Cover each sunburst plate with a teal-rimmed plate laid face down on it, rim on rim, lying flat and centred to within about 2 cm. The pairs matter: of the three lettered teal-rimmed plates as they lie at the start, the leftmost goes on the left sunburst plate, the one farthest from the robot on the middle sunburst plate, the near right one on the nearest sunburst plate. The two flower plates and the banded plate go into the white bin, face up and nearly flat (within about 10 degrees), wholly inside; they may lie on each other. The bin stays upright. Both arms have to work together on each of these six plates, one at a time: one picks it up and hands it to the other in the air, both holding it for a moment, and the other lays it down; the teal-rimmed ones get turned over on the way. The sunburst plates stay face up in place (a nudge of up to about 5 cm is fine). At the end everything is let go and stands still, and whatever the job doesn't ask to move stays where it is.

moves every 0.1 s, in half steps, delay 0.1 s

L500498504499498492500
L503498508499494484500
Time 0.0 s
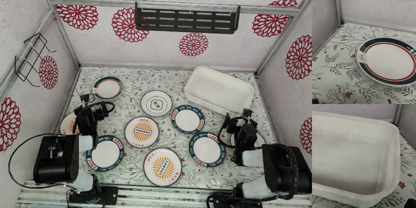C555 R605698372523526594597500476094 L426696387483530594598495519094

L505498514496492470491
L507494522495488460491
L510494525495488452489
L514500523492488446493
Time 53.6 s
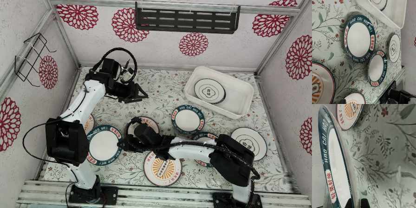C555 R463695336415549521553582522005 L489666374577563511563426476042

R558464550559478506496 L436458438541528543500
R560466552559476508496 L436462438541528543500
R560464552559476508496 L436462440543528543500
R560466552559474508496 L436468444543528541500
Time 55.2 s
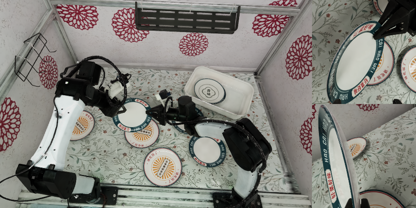C555 R493682369405518524529539587005 L469657356546584529562492422049

R513502511518488501496 L488502497519510517500
R511510507514488499496 L490496501519508515505
R510514505510490497496 L494494502519508511505
R513516507508490497496 L496492500519508511500
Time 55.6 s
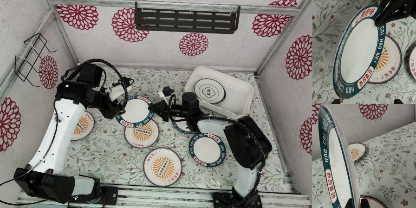C555 R495679371403514522525531592005 L468657356543584532559501419054

R515518507508492497496 L498492500519508511500
R515518507508492497496 L498490500521508511500
R513520507506494498496 L498492500519506509500
R508520503502494498496 L496494500515504507500
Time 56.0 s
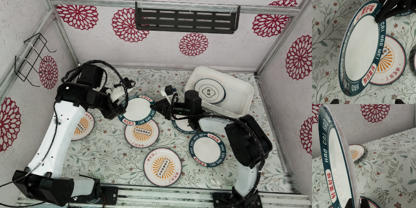C555 R498678373403512520523525594005 L469656356543583535555507417054

R504522500 L494494500513502507500
R502524498496496496496 L496496500508502505500
R502526498496496496496 L494498498508500505500
R502526500496498496496 L496498498506500506500
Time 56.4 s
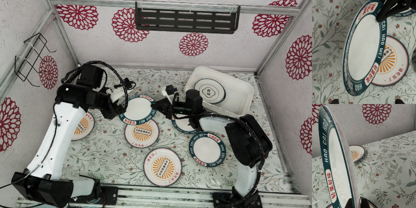C555 R498678373402511519521523595005 L468656357543583537554510417054

R502526500494498496496 L496498498506500504500
R502524502494500496496 L498496500
R502516500
R502510500
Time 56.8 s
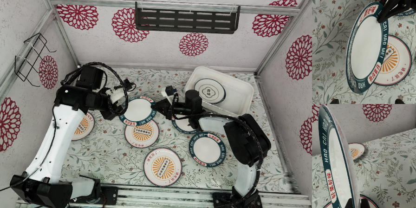C555 R498680373402512518521524595005 L468655357541582539554513417054

R502506498
R500508498
R500506498
R500506498
R500506498
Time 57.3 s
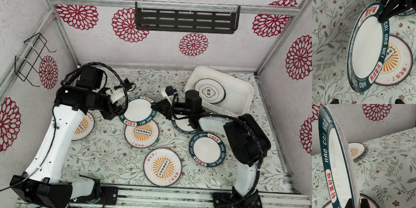C555 R498680373403513518521525594005 L468656357541582540554513417054

R500504498
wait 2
L501518520494500498500
L501536542490502495500
L504552560490502495500
L506554564491504493500
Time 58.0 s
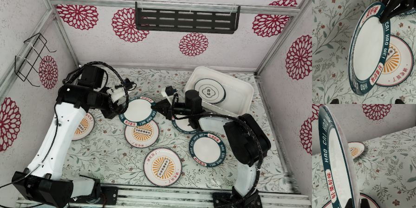C555 R498681373403513518521525594005 L468660361541584536554510416054

L507536546496504494500
L514524533500502494500
L520524525500502494500
L521528521496500494500
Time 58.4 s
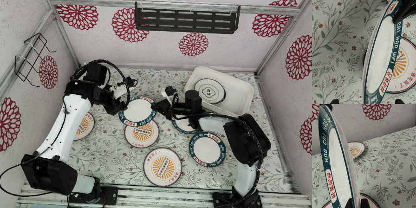C555 R498681373403513518521525594005 L469665366542584535553509416054

L517530521496498496492
L517526517496498496492
L513524515496498498495
L509522515
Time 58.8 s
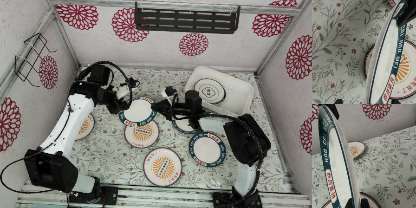C555 R498681373403513518521526594005 L471669368543584535553508416047

L507524514
L505520510496496500483
L505516508498496500484
L503510508500498500461
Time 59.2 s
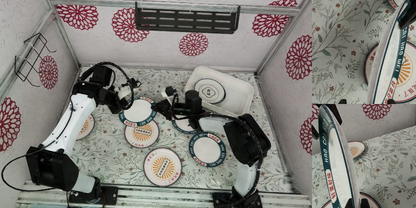C555 R498681373403513518521526594005 L472670369543583535553508415031

L500508506500498500469
L500502506502498500488
L500498504504500502500
L498498504
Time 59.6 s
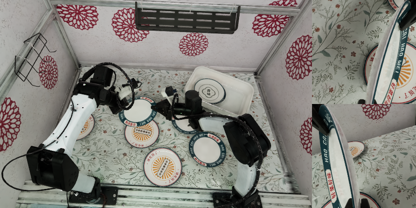C555 R498681373403513519522526594005 L472671369543583535553508416004

L498498504
L498498504
L498498504
L498498504
L498498504
L498498504
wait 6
R502498500500498500516
R502498498500498500516
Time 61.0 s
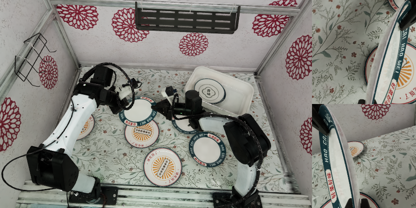C555 R498681373403513519522525594006 L472671370543583535553509415005

R506498494500498500531
R511498491500500500518 L506494496
R539500485496502498509 L508494495498500494496
R565500482494502496500 L508494495498500494496
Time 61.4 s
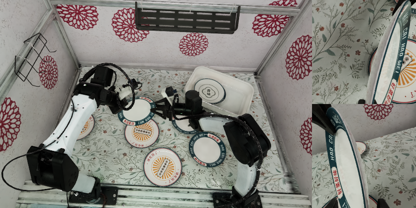C555 R499682371402513517520526595037 L471671370540584537552512416005

R577492487484512497500 L483480493508500497496
R574488493474520500500 L461468491520500503496
R561500482466524500500 L435462486529500508496
R555512476460524499500 L417464488533498514496
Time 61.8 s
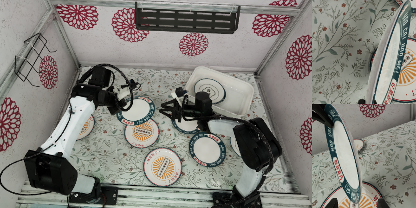C555 R510680369403514522525534591037 L467668369540582542553518417004

R553518478462524499500 L417472494533498518496
R561516480462526499500 L418482496532498522496
R566518475464526498500 L414488498530498526496
R572522471464526498500 L408486498530498526496
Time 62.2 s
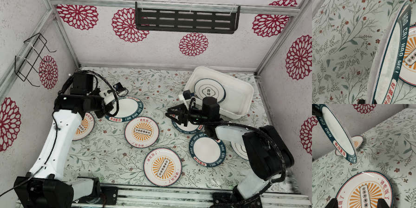C555 R518681364406517528533549581037 L454665366533577556553534422004

R574522463464524498500 L410486500530498528496
R575526455462522499500 L414486500530500528496
R577528449462520501500 L420488499530502526496
R554524462470514500500 L444488502523502520496
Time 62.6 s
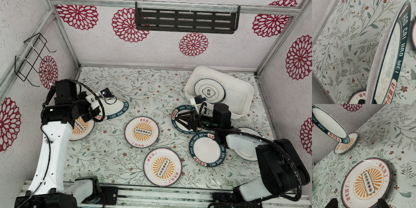C555 R530682358409521535541560569037 L439663364521572566550550430004

R553528460470512500500 L448490504521502521496
R557530454468512500500 L444490504524502522496
R574536443464516500500 L430494501526500526496
R553528454472510500500 L444492504519500521496
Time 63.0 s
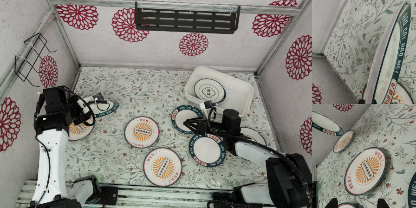C555 R539684353412524540545568558037 L429663363512567573546562436004

R551532452472508498500 L450490507522500523496
R555538448470508498500 L449492509522500525496
R572542437468512498500 L436498504524496528496
R551536448476508498500 L450494505520496525496
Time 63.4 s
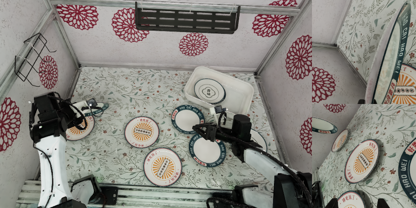C555 R549685348415528544548574547037 L420665362503563578540571442004

R546534445474506498500 L455494509520498527496
R554532442470506500500 L451496509520496531496
R566528437468508500500 L440502506520490533496
R568528433466510502500 L442504506521488537496
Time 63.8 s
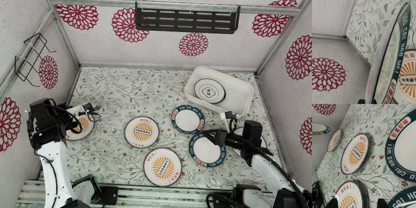C555 R560688343419533549552578535037 L414667361495557582533578447004

R557528426464506504500 L446504508521486539496
R555530418462506507500 L449502509521484541496
R527522430470500508500 L457492509516486533496
R523522428468500508495 L461494511516484531496
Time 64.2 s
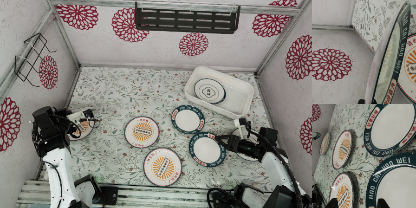C555 R573692337425540552555582517037 L409673361483552584523585452004

R527518426468500508495 L467500512516482533496
R541518431466506508500 L468512508514482531496
R543524425458508507500 L475532510510486523496
R537528419454506507500 L471540512509488515496
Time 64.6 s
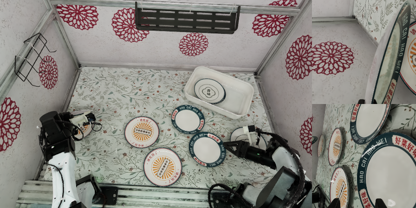C555 R582696330427545552554584503032 L407679361474548584516588455004

R519518431460502507500 L475526514509490511496
R512516441458504509500 L479518513509492509496
R508514447457510511500 L481504513511494509496
R505514460457514511500 L485502511511494507496
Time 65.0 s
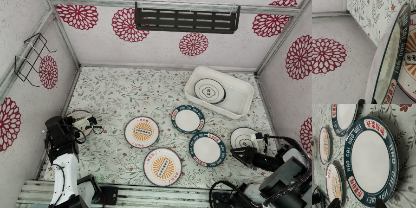C555 R588700324432553550554583486032 L406686361471547583515588455004

R500514470459516511500 L487500509508494505496
R488506477467510510500 L497506482498496502514
R487502481477506510500 L507512457490496497507
R483498481483500509500 L512516445480496493523
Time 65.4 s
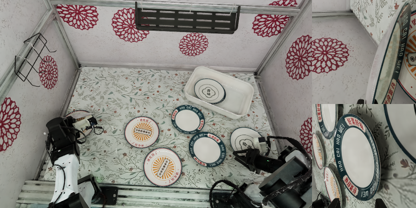C555 R591703323435559549551581471032 L406685360470544585513590458014

R481496481487498509500 L516530443471498490515
R479496481489496509500 L511566449457496485528
R479496483489496509500 L505580458451496483519
R481494483491496509500 L502588470451496483528
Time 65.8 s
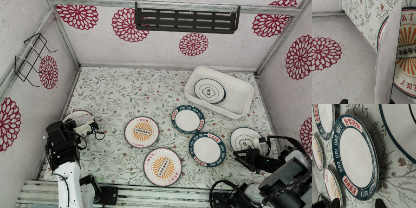C555 R591703323435559548551580469032 L409689353473555579517583447046

R483494485493498509500 L498588476453496485519
R487494489494498506500 L497588482465496490515
R491496493 L495582486478496495506
R496498496 L491570493488496499500
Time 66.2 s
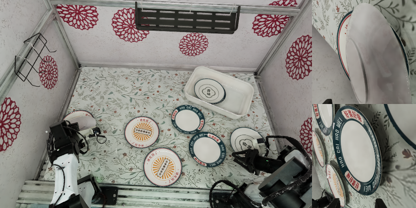C555 R589702321433559545548581466032 L410703350478572566523569431069

L490560499494494502500
L487540509498496504500
L485530513502494504500
L483524517502494504500
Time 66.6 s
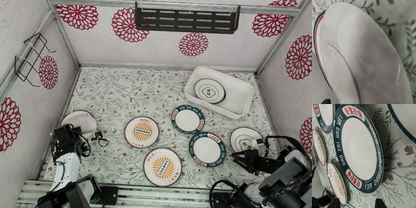C555 R589702321432559544548581466032 L410711350479574564524567430070

L483524517500494502500
L482514523502494502500
L480504527502494502500
L480496529504494502500
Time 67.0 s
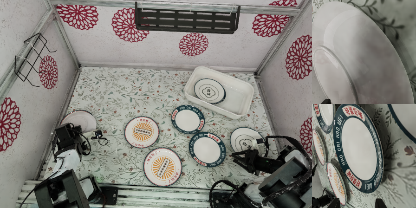C555 R589702321432559544548581466032 L409714353478574564524568430070

L478490536504492502500
L478488536504492502500
L478492534502494502500
L480494525502494502500
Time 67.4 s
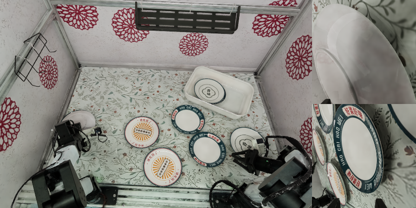C555 R589702321432559544548581466032 L407714357478573564524568431070

L482494523502494502500
L492498499500494500500
L501506478496494498500
L507500461496496498500
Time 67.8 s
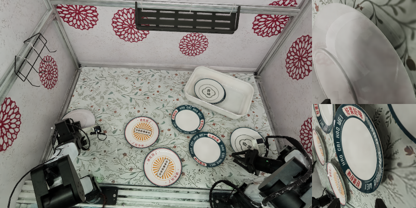C555 R589702321432559544548581466032 L407713358478573565524569431070

L514498445494498498500
L516480447494498498500
L515464451494498498500
L516462447490498495500
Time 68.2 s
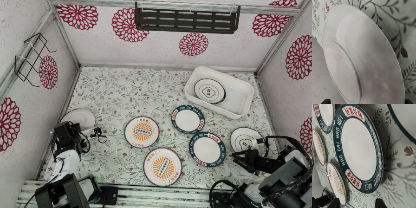C555 R589702321432559545548581467032 L409707353476569568522573435070

L516466445487498493500
L516476445483498493500
L517498453481498491500
L515506457481498491500
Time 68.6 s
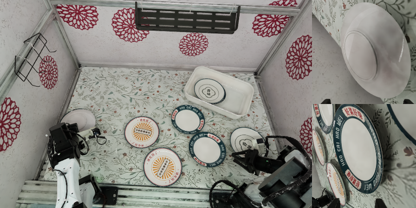C555 R589702321432559545548581467032 L410697348475567570522574437070

L512504463481498491500
L510498467485498493500
L506494472488498495500
L506496474490496495500
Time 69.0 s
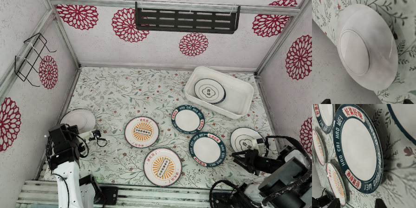C555 R589702321432559545548581467032 L412696345476570567523571434070

L504496474490496495500
L504496476490496495500
L504496476490496495500
L503498480490496497500
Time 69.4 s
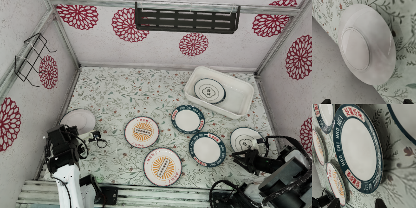C555 R589702321432559545548581467032 L413693342476570567523571434070

L501502484492496497500
L499506488492496497500
L499506488492496497500
L497506490492496497500
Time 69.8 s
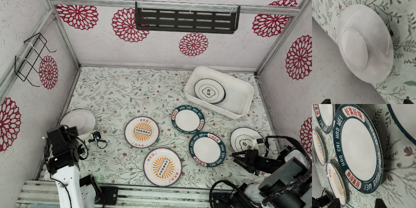C555 R589702321432559545548581467032 L413693342476571567523571433070

L497506490494496496500
L495504492494496498500
L498506494496498498500
L498504496
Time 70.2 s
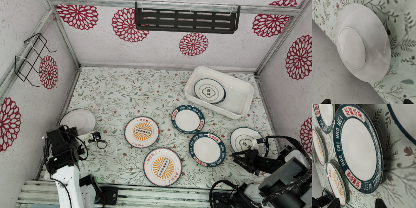C555 R589702321432559545548581467032 L413693341477572565524569432070

L498502498
hold
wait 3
R491522509500502504500
R481544517501504508500
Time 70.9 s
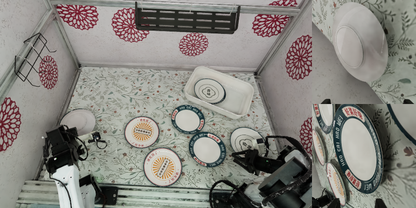C555 R589703321433559545549581467032 L413694340477573564525568431070

R473558522501504508500
R478558526502504506500
R490544529506506502500
R496536528506506500500
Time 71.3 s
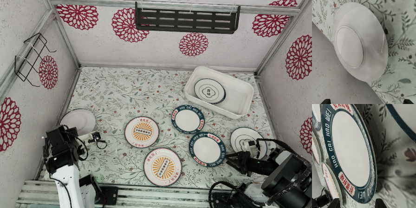C555 R583712322430557542546582465032 L413694340477573564525568431070

R500528524506506500500
R497524520504504502500
R495520518
R491518517
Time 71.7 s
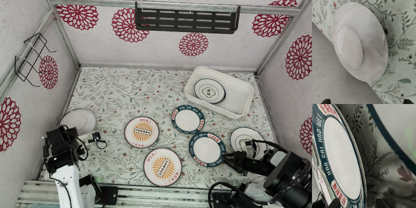C555 R582716324431558544546582466032 L413694340477573564525568431070

R485510521504502500500
R480504527506504500500
R480500527506504498500
R484500525504504500500
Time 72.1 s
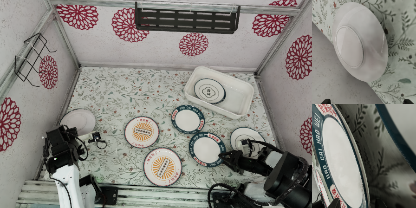C555 R578717326430557544547582468032 L413694340477573564525568431070

R490500525
R494502522500506500500
R495502516500504500495
R499502512502504498495
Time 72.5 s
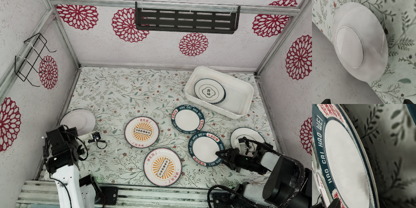C555 R576717328430557544546582467030 L413694340477573564525568431070

R501502512502504498470
R501502510502502496472
R501496512502502498489
R507498508497502492500
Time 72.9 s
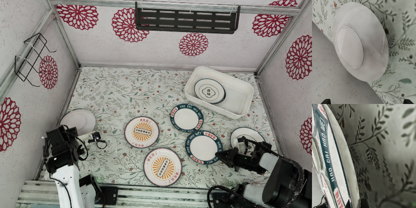C555 R575716329429555544544583467004 L413694340476573564525568432070

R514482505499502492500
R522464503501502490500
R528440498501502492496
R526422492
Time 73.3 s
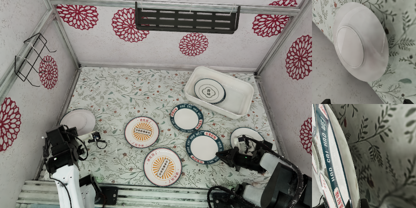C555 R577712328432559544547581466004 L413694340476573564525568432070

R515440491
R503466490
R495488490
R500490498
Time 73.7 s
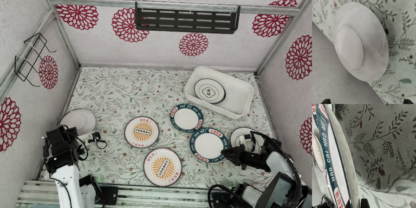C555 R578706327433559544548581465004 L413694340476573564525568432070

R504490506
R507490508
R507490510
R505492510
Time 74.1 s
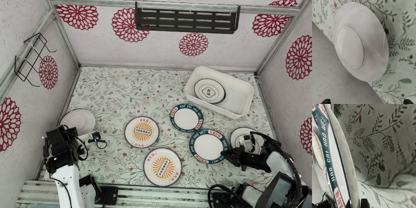C555 R578706327433559544548581466004 L413694340476573564525568432070

R502494506
R500496504
R500496504
R498496502
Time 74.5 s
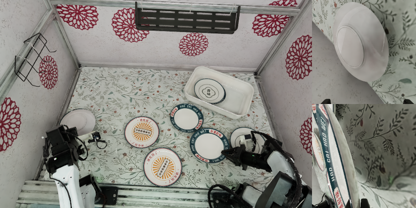C555 R579705327433559544549581466004 L413694340476573564525568431070

R498498502
hold
hold
hold
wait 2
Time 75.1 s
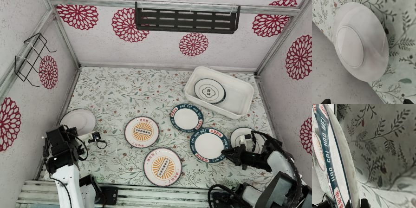C555 R579705327432559545548581467004 L413694340476573564525568431070

hold
hold
hold
R496476498496500500496 L504502500496492494500
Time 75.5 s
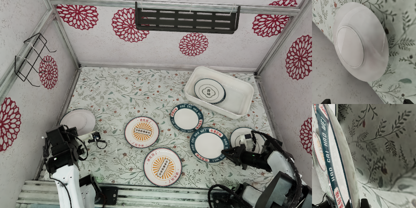C555 R579705328432558545548581467004 L413694340476573564525568431070

R490450499494500502496 L508502497491484491500
R486430503507500489496 L518496497489476481500
R480424505518498477496 L528496492486470475500
R468436500524498472496 L537492489484462467500
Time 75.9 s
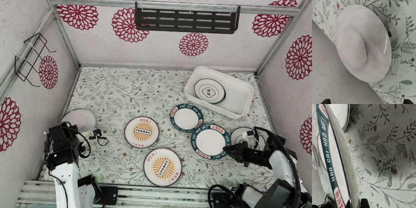C555 R578696329435558549552581473004 L415691342476575562531566432070

R466448500526500468496 L545488485481456463500
R466460506526504466496 L547486481479450459500
R469462516530508464496 L547486477479446457500
R468466526534512464496 L548488475477444457500
